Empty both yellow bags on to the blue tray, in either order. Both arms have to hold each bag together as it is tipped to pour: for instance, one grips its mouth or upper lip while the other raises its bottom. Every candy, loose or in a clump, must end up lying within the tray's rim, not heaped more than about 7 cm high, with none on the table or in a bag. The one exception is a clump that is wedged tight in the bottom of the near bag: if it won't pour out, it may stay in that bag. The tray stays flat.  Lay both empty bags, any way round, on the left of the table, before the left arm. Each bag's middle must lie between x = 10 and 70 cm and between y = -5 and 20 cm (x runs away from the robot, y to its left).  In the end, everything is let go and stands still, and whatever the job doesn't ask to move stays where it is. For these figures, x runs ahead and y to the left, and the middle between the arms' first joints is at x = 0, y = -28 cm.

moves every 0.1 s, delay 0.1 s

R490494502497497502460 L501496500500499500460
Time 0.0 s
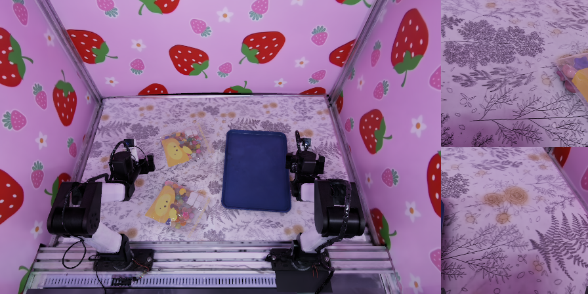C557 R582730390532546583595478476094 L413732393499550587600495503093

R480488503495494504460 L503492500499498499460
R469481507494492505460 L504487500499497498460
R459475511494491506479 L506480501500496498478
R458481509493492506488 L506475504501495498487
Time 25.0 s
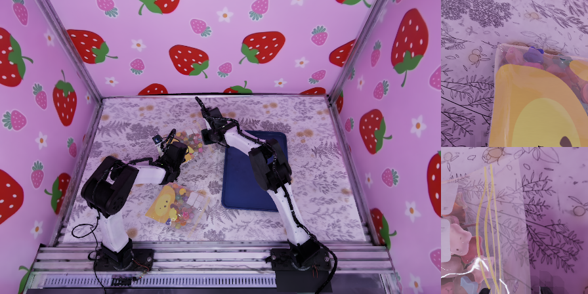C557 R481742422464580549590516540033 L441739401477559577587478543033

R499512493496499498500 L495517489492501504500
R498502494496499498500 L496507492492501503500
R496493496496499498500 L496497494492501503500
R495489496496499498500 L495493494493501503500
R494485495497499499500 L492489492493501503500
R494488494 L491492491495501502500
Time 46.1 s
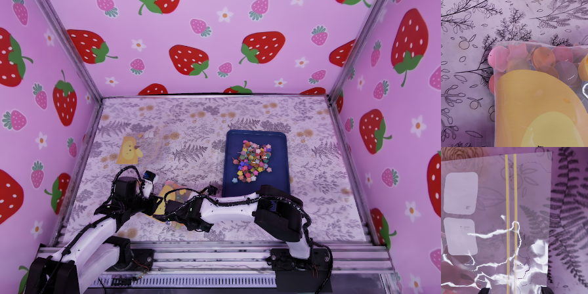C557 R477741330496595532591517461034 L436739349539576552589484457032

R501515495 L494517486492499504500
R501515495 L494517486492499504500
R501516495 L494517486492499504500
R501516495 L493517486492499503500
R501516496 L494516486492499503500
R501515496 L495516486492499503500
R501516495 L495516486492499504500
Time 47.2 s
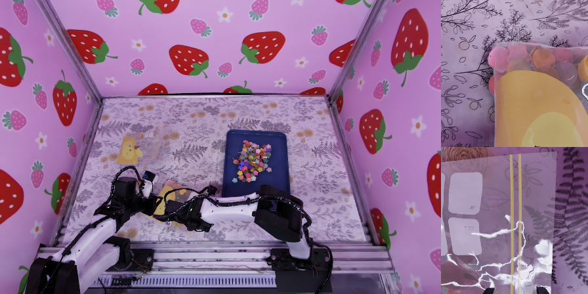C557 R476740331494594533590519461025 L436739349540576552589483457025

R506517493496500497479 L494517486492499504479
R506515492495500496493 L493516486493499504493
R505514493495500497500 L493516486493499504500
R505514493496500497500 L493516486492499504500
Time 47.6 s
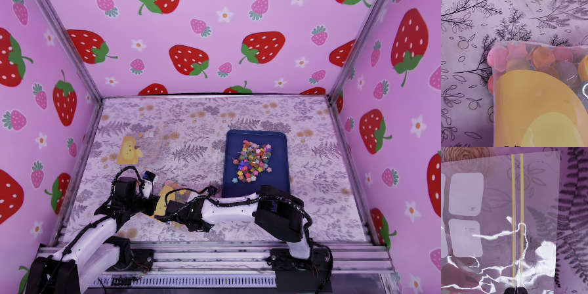C557 R476741331493594534590520461002 L436740349540576552589483457003

R505514493496500497500 L494516486492499504500
R505505494495500497499 L492507491492499504498
R505497495495500497499 L490499497492499504498
R507485495498500496499 L493487497496499502498
R510474494501500494499 L496475497500499501498
R519463496502500494499 L505466496
R529454500503501494499 L513456500
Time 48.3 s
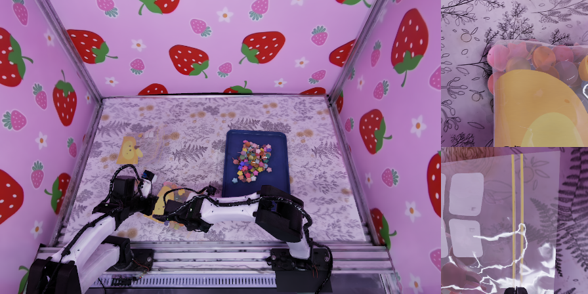C557 R475739330493595532590519462002 L435738348539578549589482459003

R530460502503502495499 L513463504
R524470503504501495499 L507474505
R516482503503500495499 L500485504
R513486504503500496499 L498488504
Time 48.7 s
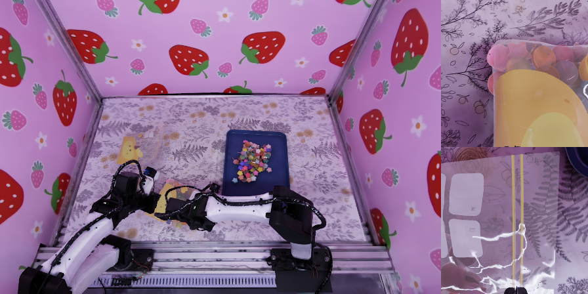C557 R479732329494595532590519461002 L439731347539578548589481458003

R513486503503500496499 L499488505
R513486503503500496499 L499488505
R513487503503500496499 L499489505
R513489503503500496499 L498491505
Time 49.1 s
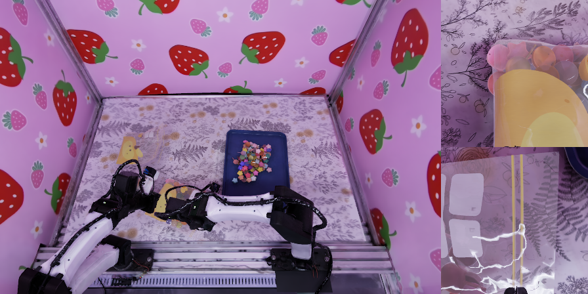C557 R479730329494594532590519461002 L439729347539578548589481458003

R511493502502500496499 L498495504
R511496501501500496499 L498498503
R510497500501500496499 L498499502
R510497500501500496499 L497499503
R511494508500502498499 L506495512501502501498
R511491514500505501499 L514491521501504500498
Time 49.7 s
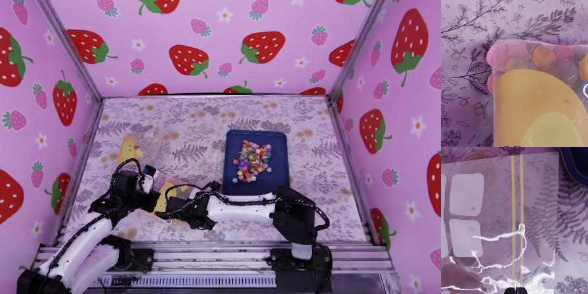C557 R479729329494594534590519462002 L439728347540578549589481458003

R518488521500507501499 L522486532502506500498
R522487525500508501499 L526484537503507501498
R522487524500507501499 L526484537503508501498
R521488524500507502499 L526485536503508501498
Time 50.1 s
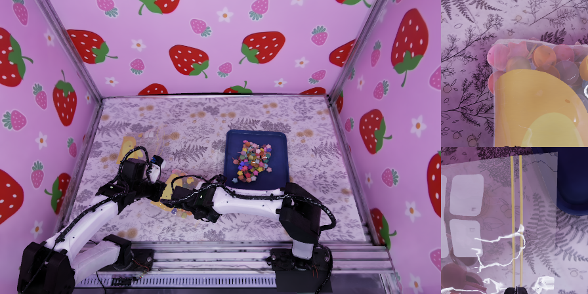C557 R484725336497594535588519456002 L446724356542579545587481454003

R521491524501507503499 L526487536504508502498
R520493524501507503499 L526488535504509502498
R520495524501508503499 L527490536504509502498
R520495525501508504499 L527491537504509502498
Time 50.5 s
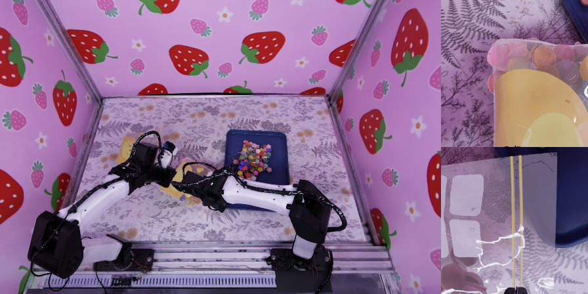C557 R492721344499593536584521449002 L455720367544579543583482447003

R520497525501508504499 L527492536504509502498
R520499525501508504499 L528494536504509502498
R519501526501508504499 L527496537504509502498
R518502526501508505499 L527497536504510503498
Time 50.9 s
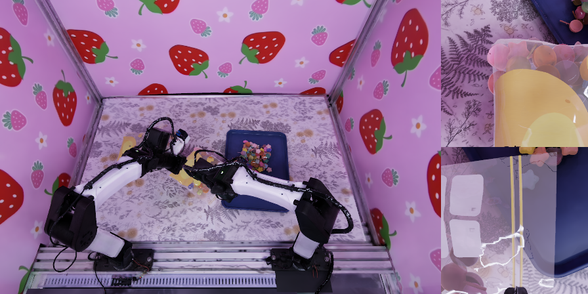C557 R499720352501593537579522443002 L464717378547579540579484440003

R518503526501508505499 L527498536504510503498
R518504525501507505499 L527498536504509503498
R517505525501507505499 L527499535504509503498
R517506525501507506499 L527500535504509504498
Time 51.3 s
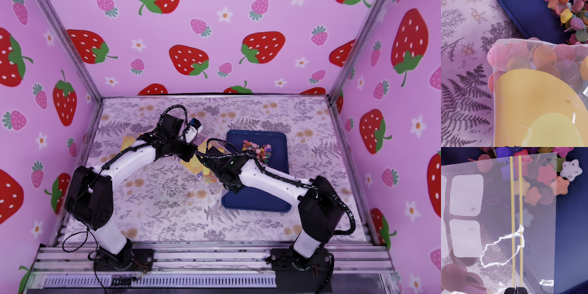C557 R507719360503592539573525437002 L474716389548579538573487433003

R517506525501507506499 L527500535504509504498
R516506525502507506499 L526500534504509504498
R516506526502507506499 L526500534505509504498
R516507526503507507499 L526499535506509505498
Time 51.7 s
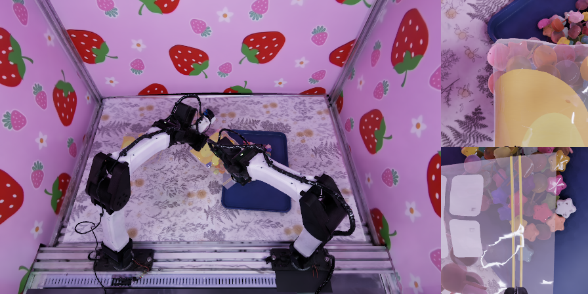C557 R514720368505591541567527431002 L485715400549579536568491427003

R516507527503507507499 L526499535506509505498
R514509524503506507499 L524497532510509509498
R512509522502506507499 L522494529514508512498
R506509516500504505499 L514494521517506514498
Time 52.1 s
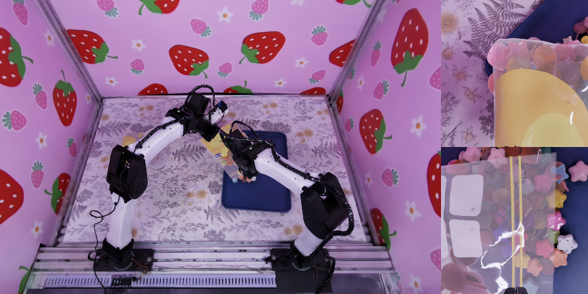C557 R522720375507590543560531426002 L495713409549579537561498421003

R502508511497502503499 L508495515517505514498
R498508507496501502499 L501497511516504513498
R496507508496501502499 L500496511515503511498
R496506509498500502499 L500493511515503510498
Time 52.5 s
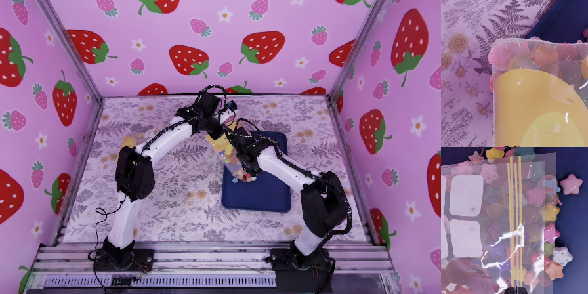C557 R525721377508591541558529424002 L500712411542579545558514420003

R496505508498500502499 L499492510515503510498
R495504508499500503499 L498489509515503510498
R494503509501500504499 L497486508516502510498
R492502509502499505499 L496483507516502510498
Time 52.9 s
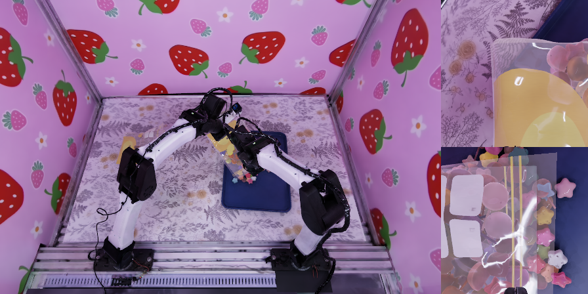C557 R526721377510592538557526422002 L502711411537578551555525420003

R491501509503499506499 L495480506516501510498
R491499509506499508499 L496474504518501511498
R491498508509499510499 L496469502519501511498
R491499507508499509499 L496473502516501509498
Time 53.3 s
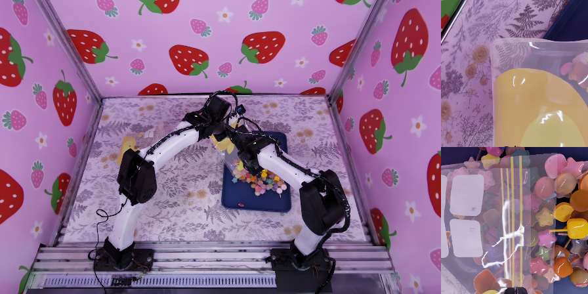C557 R526721377510591539557527422002 L502709411532575557552536423003

R490498509509499510499 L496472503515501508498
R488499511509498510499 L495474504514501508498
R489500510509498510499 L495475504513501508498
R489499510508498510499 L495476503512501507498
